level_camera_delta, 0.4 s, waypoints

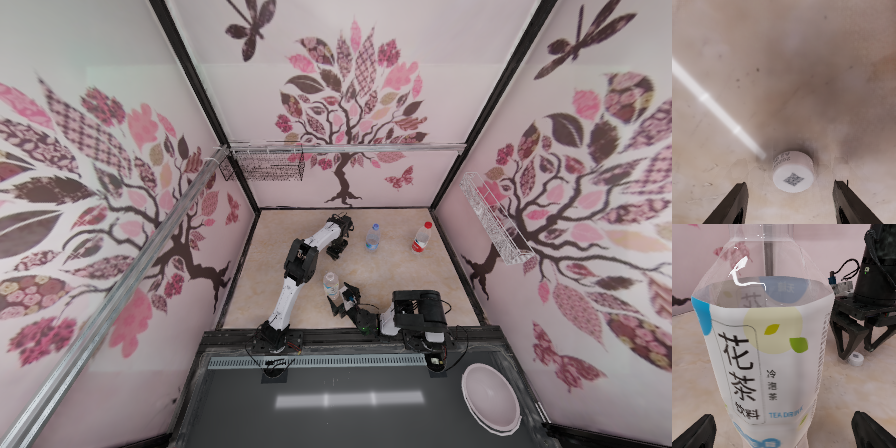R 1 801 292, -61 11 79, 79 0 61, 91. L 0 862 512, 0 100 0, 53 1 85, 55. Camera 894, -1 77 64, 100 1 0

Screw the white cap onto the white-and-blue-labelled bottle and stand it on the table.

R482505513502496500501 L502514501500500500499
